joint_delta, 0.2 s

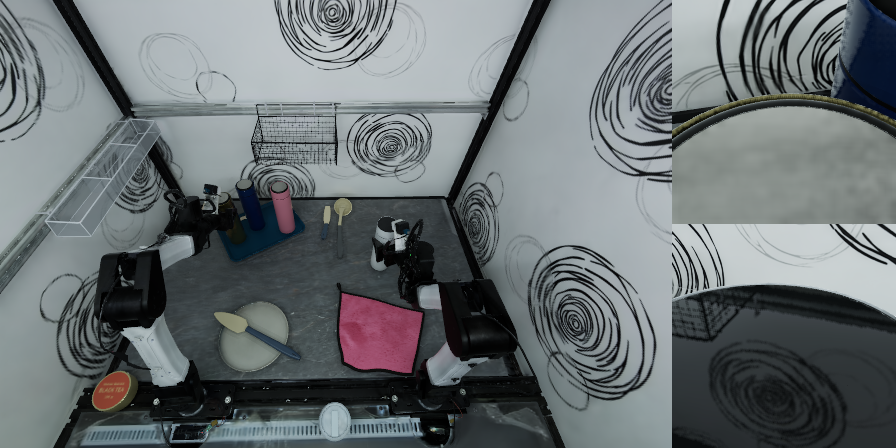R joints 0 92 28 52 -17 -4, 419 -237 162, 93 33 -18, 34 -94 1, 89. L joints 4 109 68 15 14 6, 543 306 165, 89 -18 -42, -20 -98 0, 64. Camera -133 -56 881, 65 -2 -76, -2 -100 0

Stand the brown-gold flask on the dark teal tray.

R500500500500500500501 L501500500501501501459
